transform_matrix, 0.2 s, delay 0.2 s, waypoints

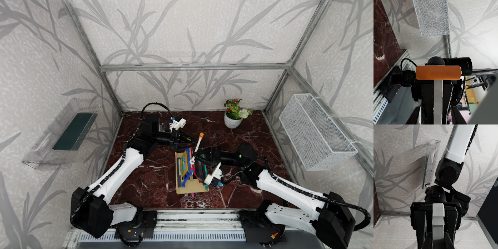R 178 16 335, 7 99 10, -17 -9 98, 9. L 231 31 344, -11 -99 -10, -16 -8 98, 31. Camera -119 46 888, 64 1 -77, 0 -100 -1
right matrix: -0.982 -0.173 0.075 0.178 0.090 -0.085 0.992 0.016 -0.165 0.981 0.099 0.335; gripper: 0.009
left matrix: 0.981 -0.159 -0.110 0.231 -0.124 -0.083 -0.989 0.031 0.148 0.984 -0.102 0.344; gripper: 0.031

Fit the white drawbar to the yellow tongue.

right matrix: -0.981 -0.176 0.084 0.178 0.100 -0.087 0.991 0.016 -0.168 0.980 0.103 0.335; gripper: 0.000
left matrix: 0.984 -0.161 -0.078 0.237 -0.094 -0.097 -0.991 0.013 0.152 0.982 -0.111 0.345
